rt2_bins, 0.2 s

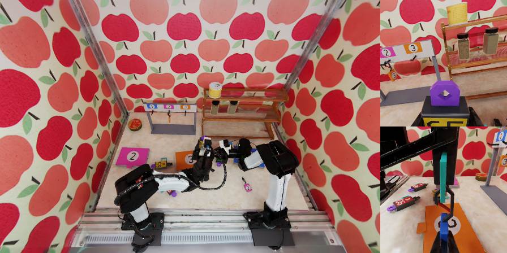R 315 -41 122, 5 100 -3, 100 -5 -1, 7. L 314 8 226, 100 -8 -4, -9 -99 -14, 44. Camera -131 77 889, 64 0 -77, -1 -100 0

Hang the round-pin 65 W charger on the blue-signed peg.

0 128 128 128 128 128 128 255 128 128 128 128 128 128 255
